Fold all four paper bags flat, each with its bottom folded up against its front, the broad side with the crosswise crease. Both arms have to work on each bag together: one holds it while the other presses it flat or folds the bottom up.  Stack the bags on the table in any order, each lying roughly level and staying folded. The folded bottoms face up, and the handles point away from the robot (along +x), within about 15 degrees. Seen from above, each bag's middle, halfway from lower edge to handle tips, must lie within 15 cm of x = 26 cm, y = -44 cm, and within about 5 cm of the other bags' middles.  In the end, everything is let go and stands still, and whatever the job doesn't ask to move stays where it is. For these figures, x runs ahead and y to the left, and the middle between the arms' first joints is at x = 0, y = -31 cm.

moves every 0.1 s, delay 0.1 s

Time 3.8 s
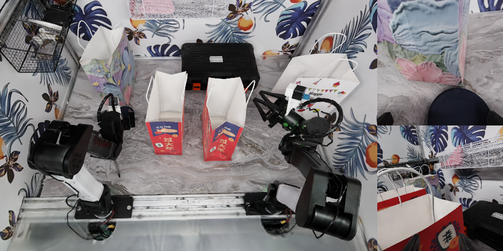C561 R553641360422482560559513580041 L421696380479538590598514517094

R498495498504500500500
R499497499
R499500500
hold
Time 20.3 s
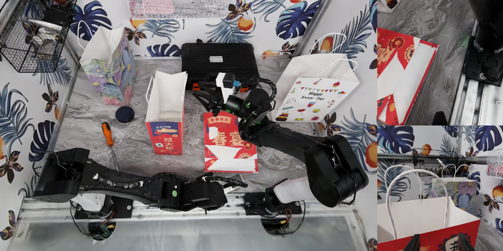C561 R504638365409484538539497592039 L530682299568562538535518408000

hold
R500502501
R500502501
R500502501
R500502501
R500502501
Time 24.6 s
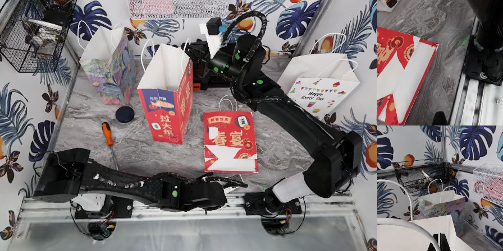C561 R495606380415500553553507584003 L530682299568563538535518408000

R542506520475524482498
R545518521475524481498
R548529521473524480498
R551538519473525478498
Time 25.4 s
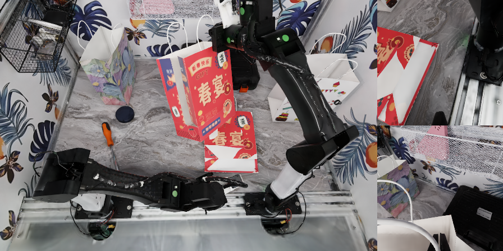C561 R517610396456550575588506547003 L530682299568563538535518408000

R559544510477526477498
R559549504477526477498
R560552499477527477498
R557557487476527479498
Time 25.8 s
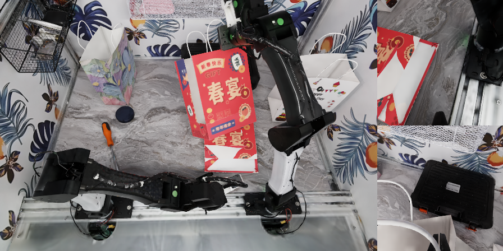C561 R531622402488570571596491526003 L530682299568563538535518408000

R553557479477527480498
R549559470477526483498
R545560465478524484498
R539557464481521488498
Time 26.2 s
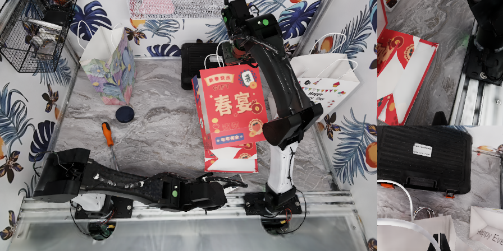C561 R542644397518584551596473509003 L530682299568563538535518408000

R534546463486518491498
R527531471492514495498
R521523480495511497498
R516514490498508499498
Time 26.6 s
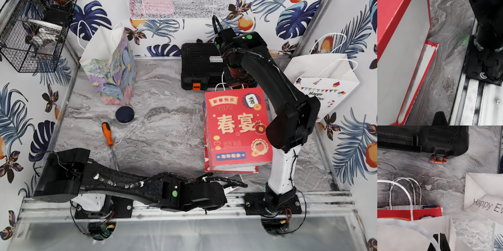C561 R549661388533589532593464504003 L530682299568563538535518408000

R514509493499506500498
R512502494500505500498
R511497494501504500498
R510495493501504500498
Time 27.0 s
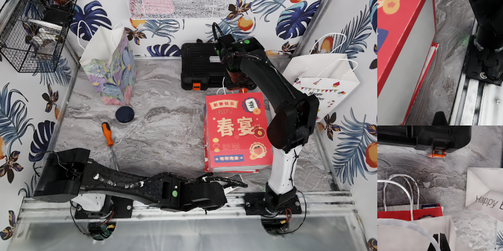C561 R550665389534589531593464502003 L530682299568563538535518408000

R510495492500504500498
R511494491500504500498
R511494491500503500498
R510494492
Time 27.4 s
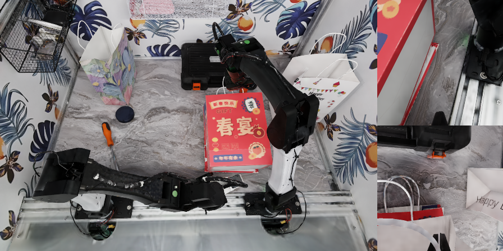C561 R551665388534589531593464501003 L530682299568563538535518408000

R507494494
R503496497
R501500497
R501503498
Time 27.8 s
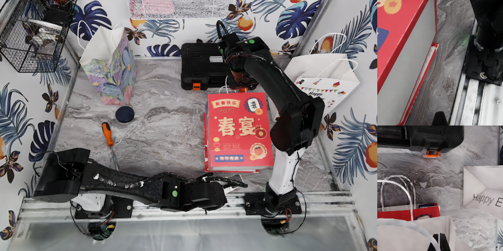C561 R552663387534589532594465499003 L530682299568563538535518408000

R500502499
R500502499
hold
hold
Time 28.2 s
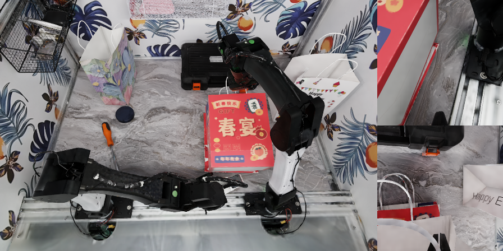C561 R552663387534589531593464499003 L530682299568563538535518408000

hold
R498511501498500500498 L501506508
R496521500497500500498 L501512516
R493535501495500500498 L502519523
R490544503495500501498 L504521526
R489544507497500502498 L507510520498502497500
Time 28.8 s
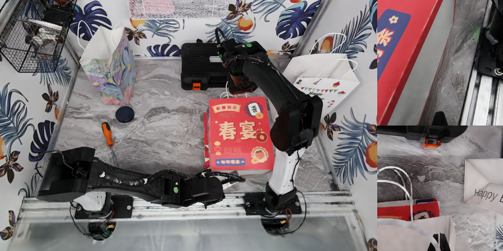C561 R553670385536590526593462500003 L528689306564565541537520409000

R490543510 L509499514498503496500
R491537511 L511490510498504495500
R491532511501499503498 L510489510499503495500
R491529509501499503498 L509489514499502495500
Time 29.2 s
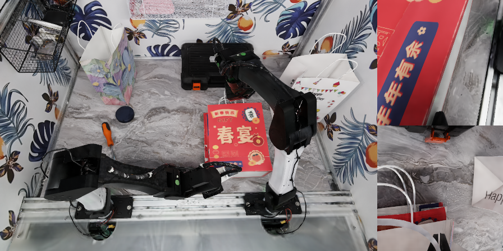C561 R553679386537590525593462500003 L528692310565566538535519408000

R491527508 L510488517500501495500
R492525507 L510489521500501495500
R493525505 L510490523500501495500
R494526502497499501498 L511490525500500494500
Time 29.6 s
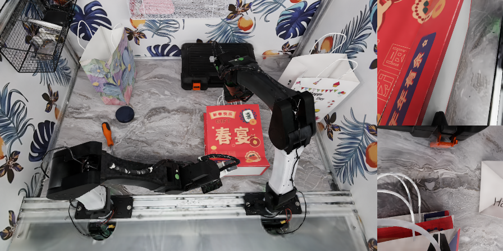C561 R552683389535589529593464499003 L528693314565567537534518408000

R495527500496499501498 L512491526501500494500
R496528498495499501498 L512494528501500494500
R496528496494499501498 L511497529502500494500
R496528495493499501498 L510502529502500495500
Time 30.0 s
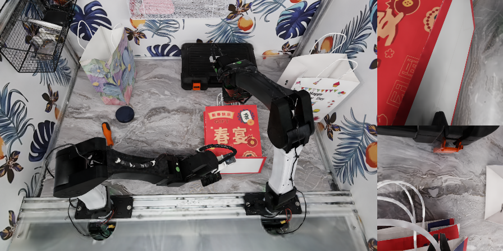C561 R551687391536588531593463498003 L528694321566566536534516408000

R496528494493499501498 L508507527502500496500
R496528492492498502498 L507511523501500496500
R496528492493498502498 L505514519501501497500
R496525492493498502498 L504515514501501496500
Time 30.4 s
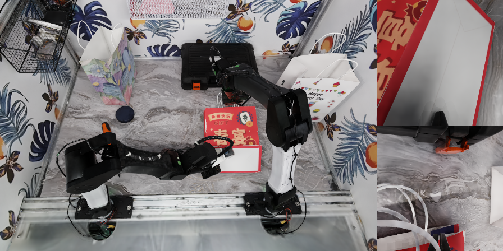C561 R552692391536588531593463497003 L529699328566566537535517408000

R495523493493498502498 L503515511501501496500
R494520493492498502498 L503514509501500496500
R495519492492498502498 L502514508
R495517491492498502498 L500513508
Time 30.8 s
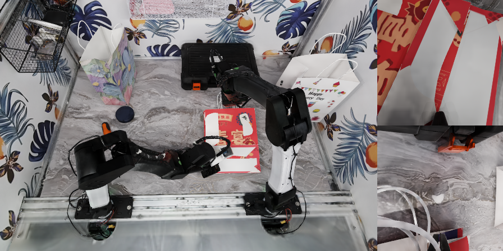C561 R551694392536588531593463497003 L530703329569562537534516408000

R496516491492498502498 L497513508
R496515491493498501498 L494513508499498503500
R496515491493498501498 L492513508499498504500
R496515490492498501498 L492513507499498504500
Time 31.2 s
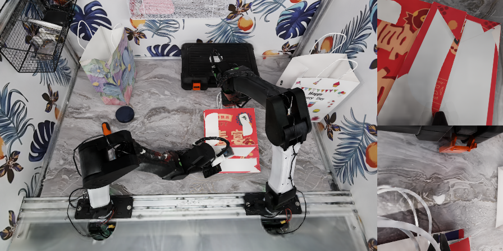C561 R551694392535588531593464497003 L532703329571560536534516407000

R497515491493499501498 L492513507499498504500
R498512491494499501498 L492513508499497504500
R498508491495499500498 L491512507499497504500
R498506491495499500498 L491511507499497504500
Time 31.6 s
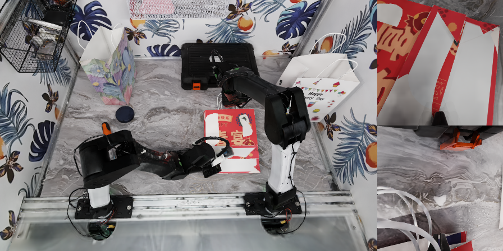C561 R552696392535589529593464497003 L532703329571560536533516407000

R498506491495499500498 L491511507499497504500
R499503496497499500520 L493510503499498504500
R499501500499500500520 L495508498499498503500
R499500502500500500515 L495508498499498503500
R498499507503500501500 L494509498499498503500
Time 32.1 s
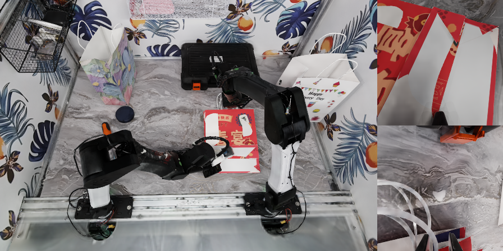C561 R552697390535590525593464500021 L532703330571560536534516407000

R498498509504500501500 L494509498499498504500
R498496510505501501500 L494509498499499504500
R498496510505501500500 L494509498499499504500
R498495511506501500500 L494509498499499504500
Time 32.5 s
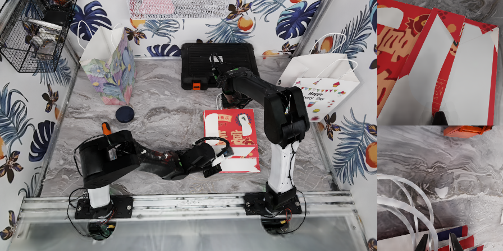C561 R552698389535591524593464500022 L532703330571560537534516407000

R498495511506500500500 L497504497499500502514
R498494511506500501500 L499499497499501501509
R499494510505500500500 L499482498499500500513
R499495508504500500500 L498464500500499500505
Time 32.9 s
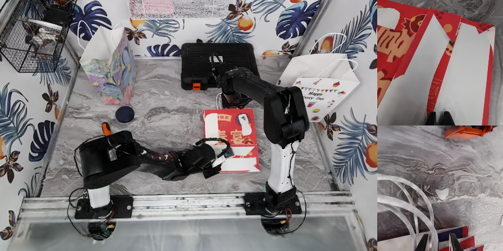C561 R552698390535590525593464500022 L532703329571560537534517407011

R498491505504500500500 L489444509503493498513
R497486502 L484423520507488494509
R493473497 L477417535511482489513
R489461493 L470423545514477487509
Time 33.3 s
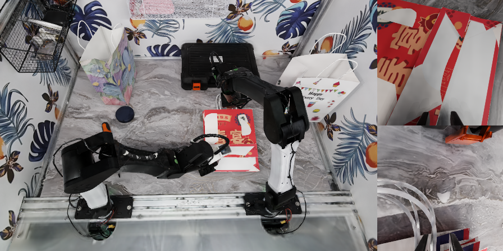C561 R550697391534590527594465500022 L524691332564561546541522412027

R484448480501495499500 L463436551515474487513
R482441465500490499500 L457447550515473488508
R485448448500482498500 L453450549516473488505
R489459440500475498500 L453444550517474486500
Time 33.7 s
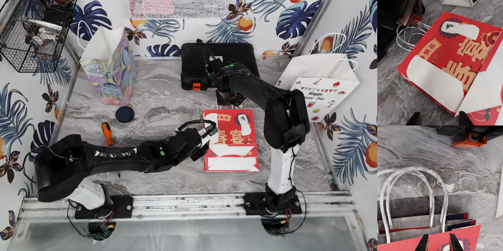C561 R542684385530590532594465508022 L509681347550552569564532430039

R495477433498470496495 L454438550519474484500
R495487436498468496495 L454435549521475483500
R492492440499466498491 L454436548522475484500
R490492441500465499494 L452437547522475485500
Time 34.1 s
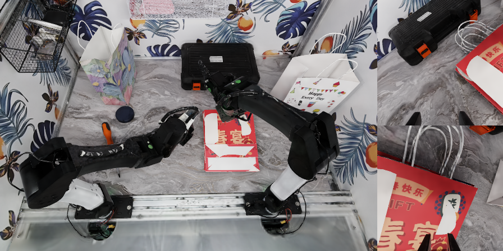C561 R542679362523589538584462537015 L492672362530538588582537456039

R489492442500464501493 L451437547522475485500
R489494441499464501500 L450438546523475485500
R490498441499464501491 L449439544523476486500
R491501440498464500495 L449440544524476487500
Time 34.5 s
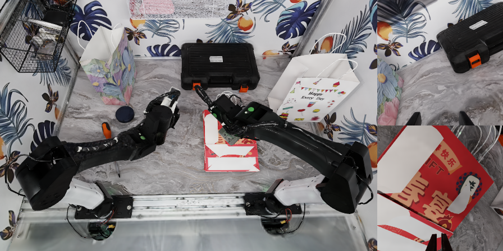C561 R539677344507589546565461565000 L474662376504522597592537487039

R493503439498464499500 L449442544524476487500
R495504439497465499500 L450439544525476487500
R499506439497466498500 L449435543526477487500
R501507439497466498500 L447434542527477487500
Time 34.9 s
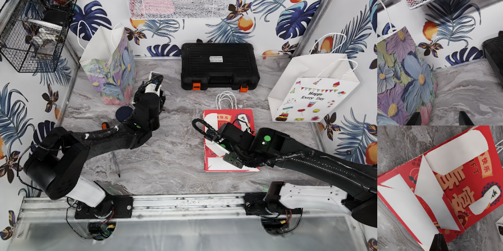C561 R535676325488588546536461585000 L455656390477509597592534519039

R503508444497469497500 L448439538526479488500
R505508449497471497500 L450444535525481490500
R507508459497478497500 L459451527522485491500
R509508467497482497500 L465455521520488493500
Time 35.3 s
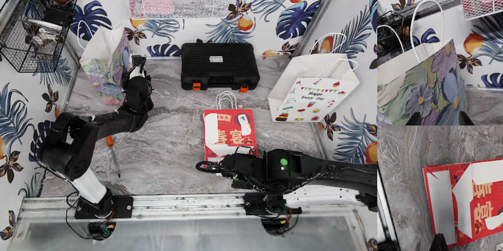C561 R534677308473588539503461592000 L437649403453497588585525546039

R509507478497489498500 L478459513518493494500
R509506485497494498500 L486463509516496495500
R508505492498498498500 L495466505513500496500
R507504495 L500468503512501497500
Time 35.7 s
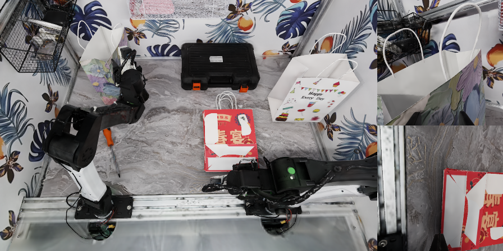C561 R535678303469588535493461592000 L429646406445492583581520555039

R507504497 L502470502511502497500
R507504498 L503470502511503497500
R506504498 L503471502510503497500
R506504499 L503471502510503497500
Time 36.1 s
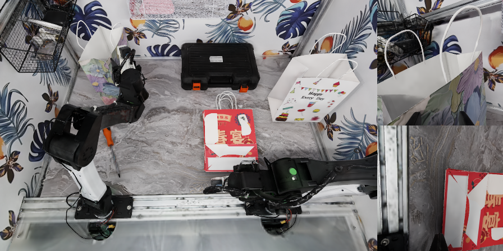C561 R535678303469588535493461592000 L429645406445491583581519556039

R505503499 L502474501509502498500
R504502499 L502482500507502499500
R502501499 L501489499504502500500
L501494500
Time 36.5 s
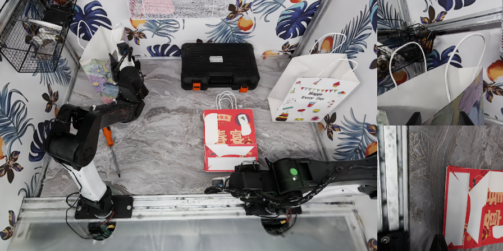C561 R536678302470589534493462592000 L430639406445486583582513556039

L501497500
L501498499
hold
L500498499
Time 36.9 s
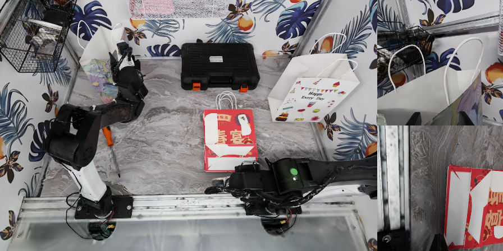C561 R537679302470589534493463592000 L430639407446485583582513555039

hold
hold
hold
hold
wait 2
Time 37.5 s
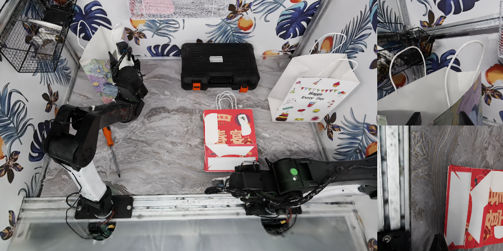C561 R537679302470589534493463592000 L430638407446485583582512555039

L500502500
L500502500
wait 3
L499498506499499500500
L499494511499497500500
L494489522499496500500
L489490531499495500500
L484503535496495501495
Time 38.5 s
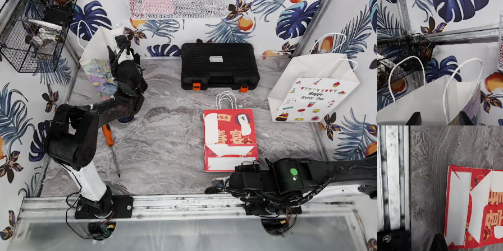C561 R537679302470589534493463592000 L429630411444482581581509558039

L484515535494497501495
L490520527493499502492
L494519521495501501495
L499516515496501500489
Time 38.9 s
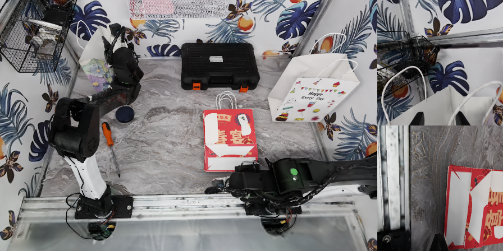C561 R537679302470589534493463592000 L423630418441484579579512560031

L501514511497501500491
L502514509498501499495
L501514508
L501514508
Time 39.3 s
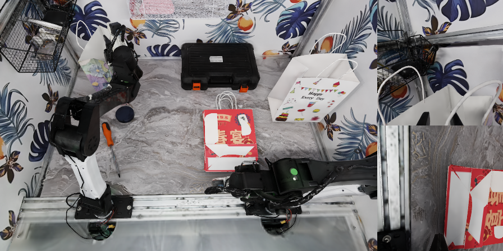C561 R537679302470589534493463592000 L423631419442485580579513560023

L501514508
L501512506498500500477
L500507504499500500477
L499501501500500500492
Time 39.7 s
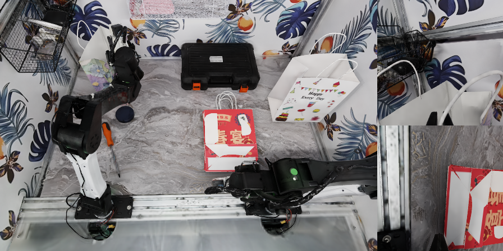C561 R537679302470589534493463592000 L424634420443486581580513559003

hold
hold
hold
L501498504
L501494507
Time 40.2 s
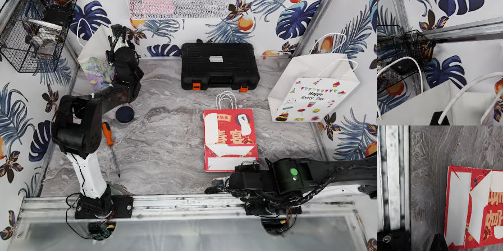C561 R536679302470589534493463592000 L423634421442486581580513559003

L500483512498499499498
L497473514498499498498
L489466497495500494498
L482468480491500491498
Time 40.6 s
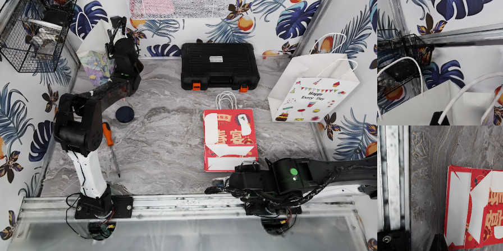C561 R536679302470589534493463592000 L422627425441488580579512560003

L489477462487504487498
L499471451489507483498
L520471453491513480498
L536478460490516479498
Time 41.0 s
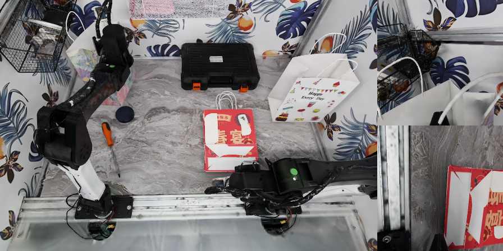C561 R536679302470589534493463592000 L419619414444505583583508556003

L554486470489520478498
L563491474487522478498
L565493476487523478498
L566491476487523478498
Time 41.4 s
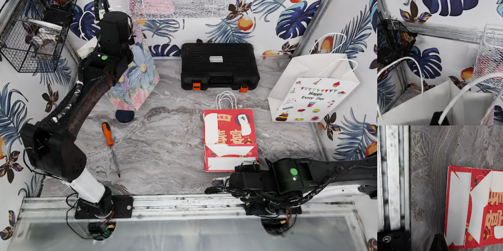C561 R536679302470589534493463592000 L438612408467522592593493536003

L568496479487523478498
L572503484486524478498
L575513489485525480498
L576516491484525481498
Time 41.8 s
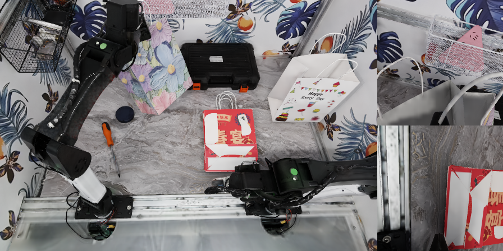C561 R536679302470589534493463592000 L460607405496534594596474514003

L578519491485525482498
L579519490486526483498
L578524489486526485498
L578527489486526487498
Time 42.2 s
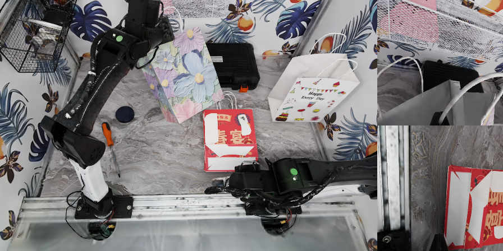C561 R536679302470589534493463592000 L483614405525546585591460494003

L576531487487526488498
L575534484487526489498
L573535477487525489498
L573533474487525489498
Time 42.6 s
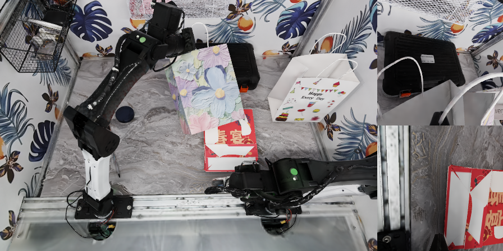C561 R536679302470589534493463592000 L504629402548555568584450481003

L571532469487524488498
L568532467487523488498
L559534467487520489498
L551540469486518490498
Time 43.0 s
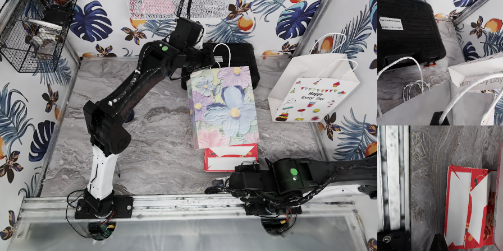C561 R536679302470589534493463592000 L524641394566559546574439472003

L538542477486513492498
L528540484488509494498
L518527491492505495498
L513516494495503495498
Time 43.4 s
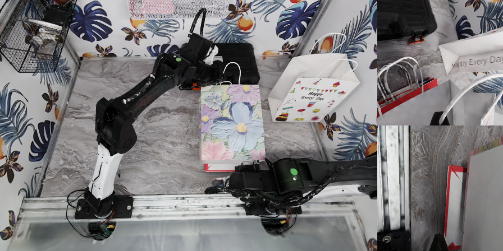C561 R536679302470589534493463592000 L531656389572563530569432475003

L510504496498502495498
L509500497499502496498
L507499497500501497498
L507500497
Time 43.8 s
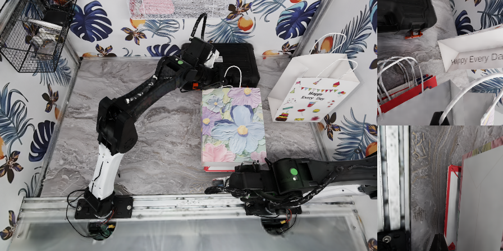C561 R536679302470589534493463592000 L532657388574561528567430475003

L506500498
L506500498
L505501498
L504502497
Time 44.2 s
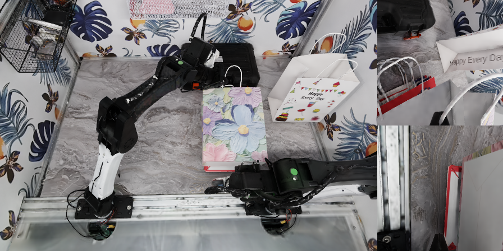C561 R536679302470589534493463592000 L533657389575560528566429475003

L503501497
L501500498
hold
hold
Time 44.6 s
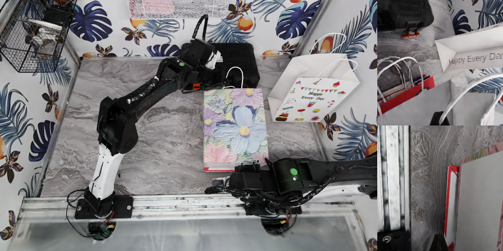C561 R536679302470589534493463592000 L534657388575560527566429475003

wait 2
R503506507 L503508501499500501498
R506512514 L506517501498499503498
R510519522 L512530502497499505498
R509521523499497501500 L516541502495498507498
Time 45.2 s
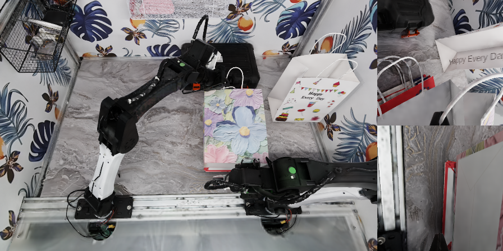C561 R539683307474590536496462592000 L535661388574561526567429476003

R502512518499494502500 L513540505497498505498
R495503512499492502500 L506532508499498503498
R490497510499491502500 L500522509
R491496511499493502500 L499522508
